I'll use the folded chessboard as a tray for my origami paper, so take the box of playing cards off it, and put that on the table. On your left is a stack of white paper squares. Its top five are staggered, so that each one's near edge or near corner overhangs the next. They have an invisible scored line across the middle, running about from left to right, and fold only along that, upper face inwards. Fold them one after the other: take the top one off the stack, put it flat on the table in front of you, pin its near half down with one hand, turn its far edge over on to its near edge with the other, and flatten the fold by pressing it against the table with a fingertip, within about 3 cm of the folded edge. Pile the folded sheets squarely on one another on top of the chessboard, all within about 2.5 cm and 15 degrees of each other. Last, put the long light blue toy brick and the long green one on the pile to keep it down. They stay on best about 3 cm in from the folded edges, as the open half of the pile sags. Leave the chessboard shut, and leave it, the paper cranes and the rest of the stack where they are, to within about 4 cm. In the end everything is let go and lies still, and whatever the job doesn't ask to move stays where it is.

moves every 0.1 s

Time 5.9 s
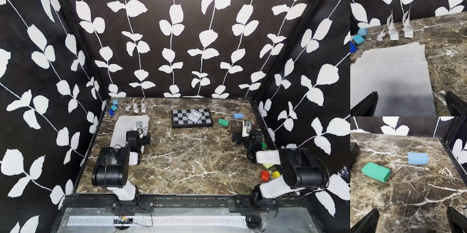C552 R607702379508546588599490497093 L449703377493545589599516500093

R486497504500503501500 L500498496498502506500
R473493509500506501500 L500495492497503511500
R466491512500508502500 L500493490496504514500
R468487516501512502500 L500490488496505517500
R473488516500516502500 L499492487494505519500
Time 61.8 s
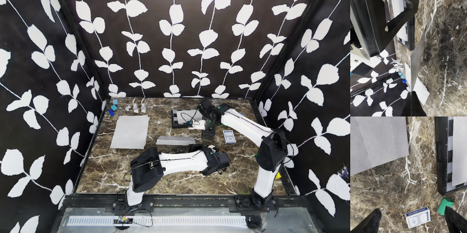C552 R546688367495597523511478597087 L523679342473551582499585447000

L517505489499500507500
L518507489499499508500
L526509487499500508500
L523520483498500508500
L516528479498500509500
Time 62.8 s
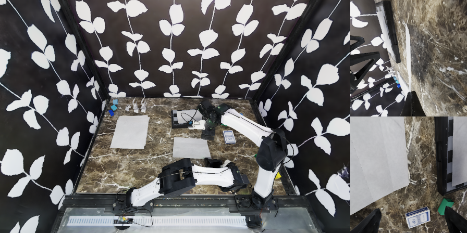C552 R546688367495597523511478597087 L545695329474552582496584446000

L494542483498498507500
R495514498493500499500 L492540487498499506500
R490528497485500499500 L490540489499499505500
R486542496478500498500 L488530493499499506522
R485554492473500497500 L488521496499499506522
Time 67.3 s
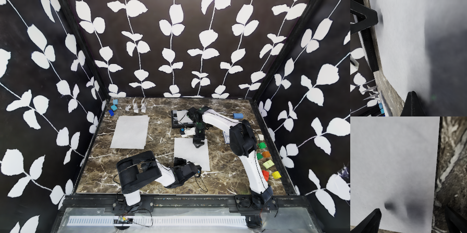C552 R539716366499599486511514598087 L512717339509559581495581442000

R501501496 L496506496498501503500
R501500496 L496506497497501503500
R498500491498497500500 L496508497497501503500
R495500485498495500500 L496510497497501503500
R493500481498493500500 L497510496497501503500
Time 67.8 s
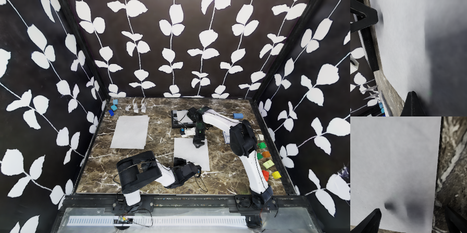C552 R539716366499599486510514598087 L512717339509558581495581442000

R491500477498491499500 L497510496497502503500
R492497480498492499500 L498510495497502503500
R494493484498494500500 L498510495496502503500
R497486487499497500500 L497510495496502503500
R497479485 L498510495496502503500
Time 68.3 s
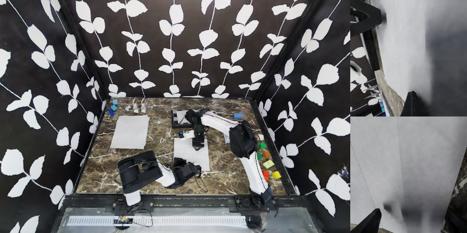C552 R537716361501599485505515599087 L512717339508557582495582443000

R497470482 L498510495496502503500
R497461483 L498510495496502503500
R497455484 L497510495496502503500
R497452484503500502500 L498510495495502503500
R496455482504500502488 L498510495495502503500
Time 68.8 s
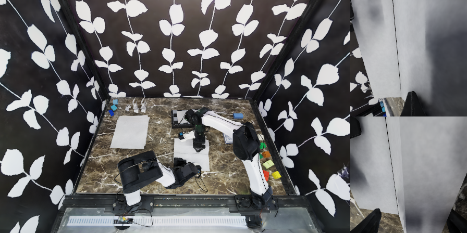C552 R537708355502598482503518598085 L512717339508557582495582443000

R496460483506500502488 L498510495495502503500
R498465488509500501463 L498510495495502503500
R499468494511501501469 L498510495495502503500
R500472499511501501463 L498510495495502503500
R500474502509501501478 L498510495495502503500
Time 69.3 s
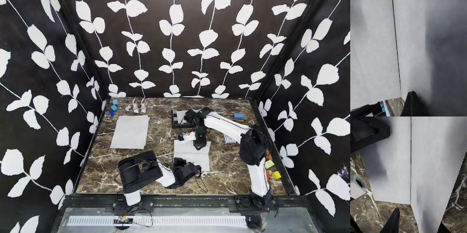C552 R536700349501599486503514599031 L512717339508557582495582443000

R499476504512501500478 L498510495495502503500
R499476504515501500489 L498510495495502503500
R499475496515500501494 L498510495495502503500
R497475490514500502500 L498510495495502503500
R496478487513501502500 L498510495495502503500
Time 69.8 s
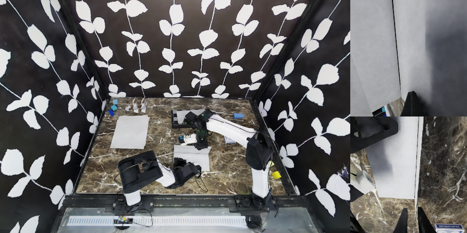C552 R537697345503600493502507600015 L512717339508557582495582443000

R495483486512501502500 L498510495495502503500
R496486494511502502494 L499502495495502503500
R496486502511502503494 L501494495495502503500
R495486509511502504488 L502487494495502503500
R496486509510502504491 L504480495496502501500
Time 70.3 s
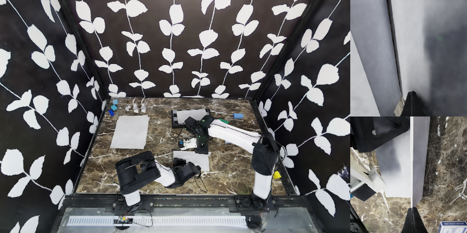C552 R536696339503600497502503600001 L510717338506561579491580440000

R496490508510501503500 L492477498
R496492508510501503500 L480475501500501497500
R496494508510501503500 L471473504502501495500
R495493508511501503499 L466473507504500495500
R494493509511501504499 L468473507505501495500
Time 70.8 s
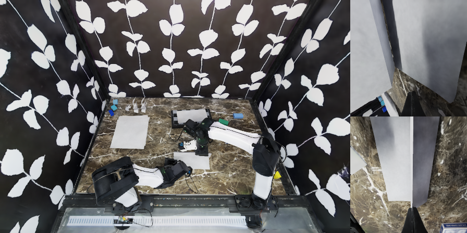C552 R537699338504600499502501600001 L497714335504565576489576436000

R494492509511500504499 L471472507505502495500
R494491507514500504499 L470474509500500494500
R493490504517501504499 L470475511495498494500
R493489502519501504499 L468478511491497495500
R492489503520501504499 L468482508489498496500
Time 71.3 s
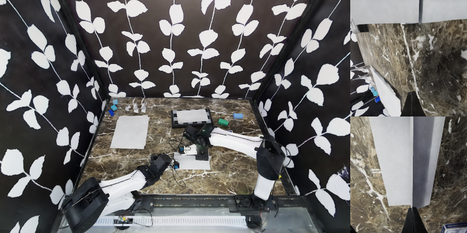C552 R537702335505600506501494600001 L480710337501570572497572431000

R492489506521502504499 L469480509488499495500
R492489507522502504499 L472476511489500494500
R492493504526502504499 L492476515488499493500
R492497501530502504499 L512478518486499493500
R492500498533502504499 L526480521484498493500
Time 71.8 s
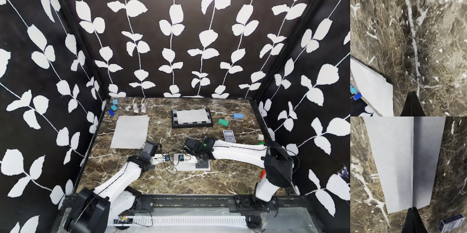C552 R537705330505596529499471596001 L468709338496587549507549413000

R492501498534503504499 L525481523484493492500
R492500503531503504500 L532483518490492492500
R494500506527503504499 L541485513495493493500
R495502508523503504500 L549489508497495494500
R496500507516503504499 L536487509500495495500
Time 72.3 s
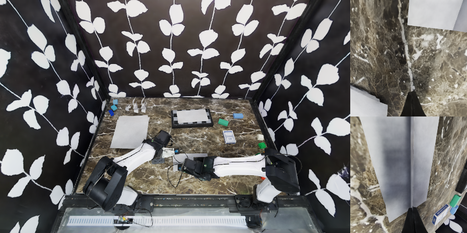C552 R536708328504582557498443582001 L481710340497595530512530405000

R496503505514503504499 L536486513502493494500
R495506502514503503499 L540486514502493494500
R496511499516503503499 L549488515501493494500
R495509499511502503499 L540486515503495494500
R496507500506502503499 L538486514502494494500
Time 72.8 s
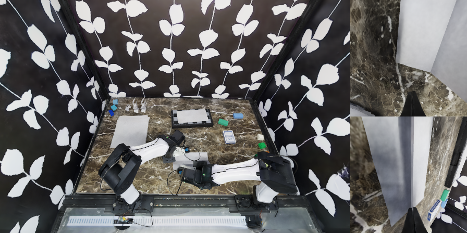C552 R536709328504570571499429570001 L494712340496597523517523404000

R497506500501502503499 L536487512502494494500
R497505499499501503500 L540488514501495495500
R497505499499501503499 L538488512502496494500
R498505498 L532487512502496494500
R498505498 L523486511503497494500
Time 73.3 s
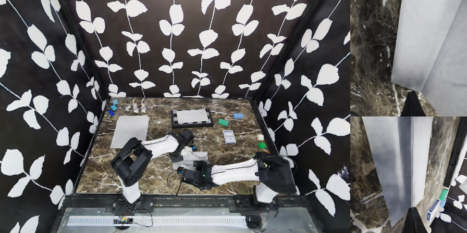C552 R536709328504569572499428569001 L503713340495598518522519404000

R498505498498501502500 L518490511503498496500
R498505498498501502500 L515493511502499497500
R497505498498501502499 L515495511502500498500
R497505498498501502500 L516494512502500498500
R498505498498501502500 L516493512503501498500
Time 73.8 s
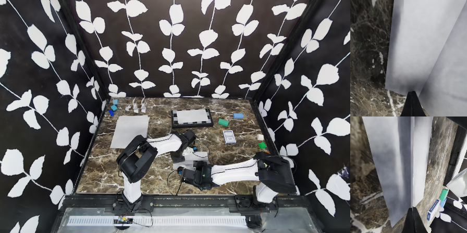C552 R536709328504569572499428569001 L505716340492599513524514404000

R497505498498501502499 L516494512503501498500
R498505497498501502500 L515494512503501497500
R498505497498501502500 L514491512503500497500
R498505498498501502500 L514489513504500496500
R498505498498501502500 L513489513505500495500
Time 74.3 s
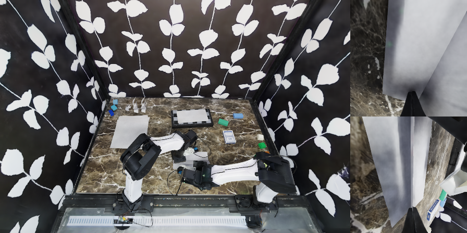C552 R536709328504569572499428569001 L505717340490599510524513404000

R498505498498501502500 L513489512505501495500
R498505498498501502500 L513489512505501495500
R498505498498501502500 L513489512505501495500
R498505498498501502500 L513490512505501495500
R498505498498501502499 L510491510504501496500
R498505498498501502500 L506494506503501497500
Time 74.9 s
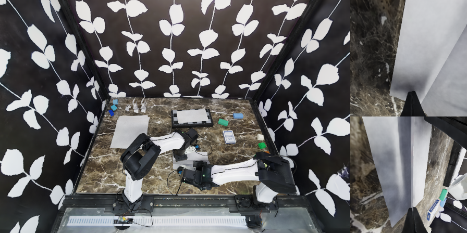C552 R536709328504569572499428569001 L508715342493599513524515404000

R498505498498501502500 L503496503
R498505497498501502500 L501497501
R498505497498501502500 L501497501
R498505498498501502500 L500497500
R498505498498501502500 L500497500
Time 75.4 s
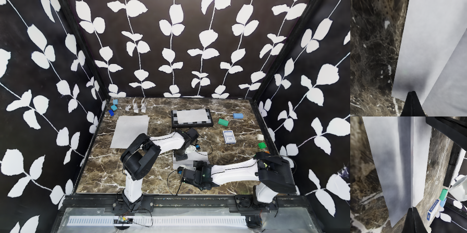C552 R536709328504569572499428569001 L508715343494599514524515404000

R498505498498501502500 L500498500
R498505498498501502500 L500498500
R498505498498501502500
R498505498498501502500
R498505498498501502500
R498505498498501502500
R498505498498501502500
R498505497498501502500 L499506501499500502500
R498505498498501502500 L499510503498500502500
R498505498498501502500 L500513504497500503500
